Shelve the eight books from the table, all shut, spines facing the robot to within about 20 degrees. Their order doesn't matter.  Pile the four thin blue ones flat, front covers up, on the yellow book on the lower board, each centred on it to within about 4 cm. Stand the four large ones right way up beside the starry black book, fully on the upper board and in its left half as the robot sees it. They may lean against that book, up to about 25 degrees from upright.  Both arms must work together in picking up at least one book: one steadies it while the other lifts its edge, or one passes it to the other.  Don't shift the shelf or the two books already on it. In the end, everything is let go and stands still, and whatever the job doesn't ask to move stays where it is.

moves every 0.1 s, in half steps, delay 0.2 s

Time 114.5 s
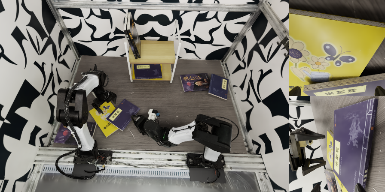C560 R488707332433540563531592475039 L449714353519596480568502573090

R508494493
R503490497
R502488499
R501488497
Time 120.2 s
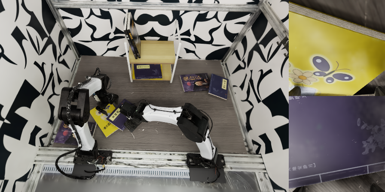C560 R488724332481597517566499575076 L452722354521596484555502584090

R502518506503498501500 L532524483494498496500
R499516509503500503500 L536522477493500494500
R496514512504500505500 L538522472491502493500
R488508518507502508500 L532522472491500493500
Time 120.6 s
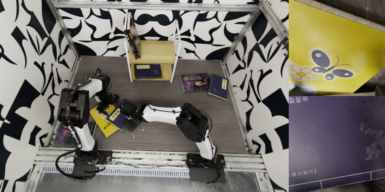C560 R487725332479596518566500575076 L454722353520597485554501584090

R482504525509504511500 L531522470486500493500
R475502529510504513500 L530524468483498490500
R472498531512504514500 L530522468483498490500
R467496535513506516500 L529524465480498489500
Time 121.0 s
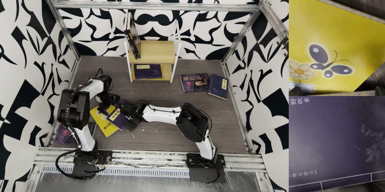C560 R487725332479596518565500576076 L455722352518597487556501583090

R464494538514506518500 L528526463478498489500
R459492543515506520500 L529528460478498489500
R456488546515506522500 L528528458477498490500
R452488547517508521500 L528530456477498490500
R454488547517508521500 L528530456477498490500
R454488547517508521500 L528530456477498490500
R454488547517508521500 L528530456477498490500
R454488547517508521500 L528530458477498490500
R454488547515508522500 L528530456477498490500
R454488547517508521500 L528530456477498490500
R452488547517508521500 L528530456477498490500
R454488547517508521500 L528530456477498490500
R446464548514508524500 L528530456477498490500
R439438546513506527500 L528530458477498490500
R424412546509506537500 L528530458477498490500
R408386544504504552500 L528530458477498490500
R407390547497498566500 L528530458477498490500
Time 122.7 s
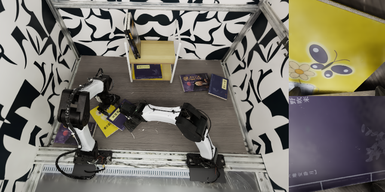C560 R487724332481597516565500576076 L455722352518597487556501583090

R408396550490492577500 L528530456477498490500
R410392554493472589500 L528528458477498490500
R412388553501452599500 L528530456477498490500
R424392552512448603510 L528530456477498490500
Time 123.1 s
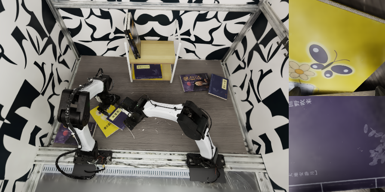C560 R486722332473596502564516575076 L455722352518597487556501583090

R442398549518448603510 L528530456477498490500
R448404552514476592507 L528528456477502490500
R448404552505500582500 L528528456476504488500
R442406558490534567500 L528528456478506488500
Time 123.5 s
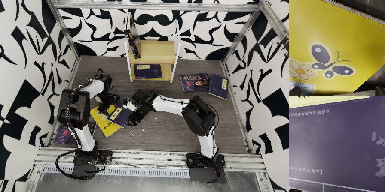C560 R486720335446583485544543579086 L455722352518598487553501585090

R440408570480560556500 L528528456478506489500
R444412590476592547500 L526528459478508489500
R450414605476614542500 L525528462480508489500
R452418573477620540492 L524528464481508490500
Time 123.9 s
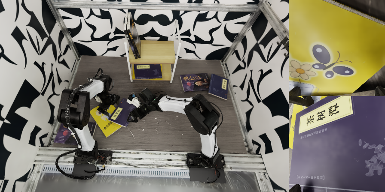C560 R485718338430570486549561562087 L455722352518598487552502585090

R454420536475620540492 L522526465481508490500
R469418525469612547487 L519526468483506490500
R485414547468606554491 L517526474484504492500
R498416559472596559478 L514526477486504493500
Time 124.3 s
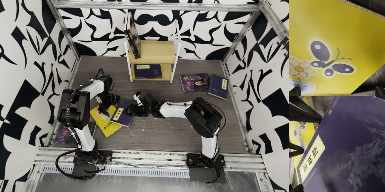C560 R482718344428567516569570517078 L455722352518597487553502585090

R503418550481586560482 L511526480487504495500
R498426531496558554473 L510524481487504495500
R492430523506536547481 L508524484490504496500
R488444518513518538472 L507524484490504496500
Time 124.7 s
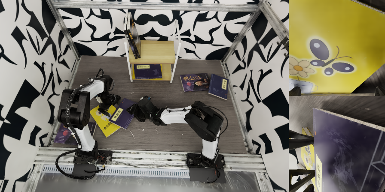C560 R483717346432562539555579472047 L456722352519597486553502585090

R492458516515510531481 L506522483490504496500
R491464515514508524472 L502516488490504496500
R496474510513506516481 L498508494492504497500
R503498503507504506489 L494500496491506495500
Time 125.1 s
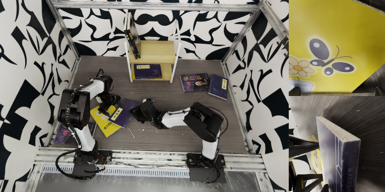C560 R482713348427551545542586471012 L456722352519597486553502585090

R512518497501502497493 L492494497491506495500
R512490497505502502493 L486480502491506495500
R510464498509502507493 L479470506492504497500
R517444493511502511493 L473464519
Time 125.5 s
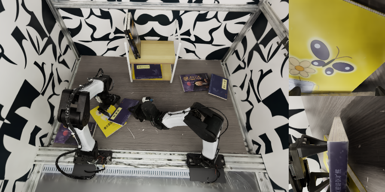C560 R481711348425547546539588473008 L455721352520597486554501584090

R522422491515502516493 L472464527497500499500
R517426493515502516493 L477478518
R505428502516502517493 L484494504
R497436508515502516493 L490504496492502501500
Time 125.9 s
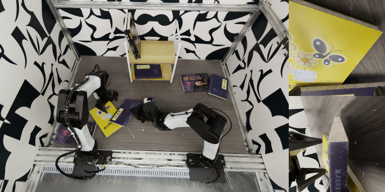C560 R484709346425548546539588473008 L452714356521597488554499584090

R497442508513502516493 L491504499494502500500
R497442508513502516493 L492506501
R497442508515502516493 L493506503
R494444507513502516493 L493506503
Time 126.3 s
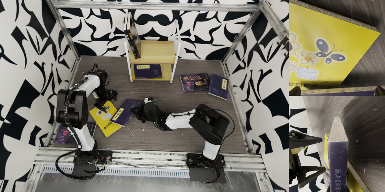C560 R485709346425547547539588473008 L452714355521597486554500584090

R492452507512502514493 L494504502
R494468507508502510493
R495484504504500505493
R498496501
